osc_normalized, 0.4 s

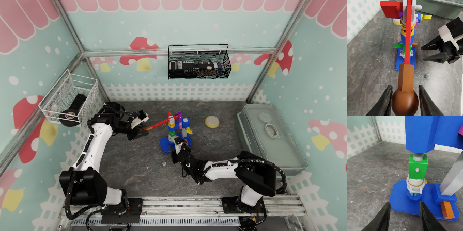R 281 40 115, 83 44 -34, 45 -89 -4, 43. L 310 192 236, 28 -72 -64, -93 -37 1, 37. Camera -115 47 883, 63 -1 -78, -1 -100 0

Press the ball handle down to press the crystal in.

[-0.012, 0.005, -0.002, 0.004, -0.008, 0.003, 0.06, 0.000, 0.000, -0.002, 0.000, 0.000, 0.000, 0.44]
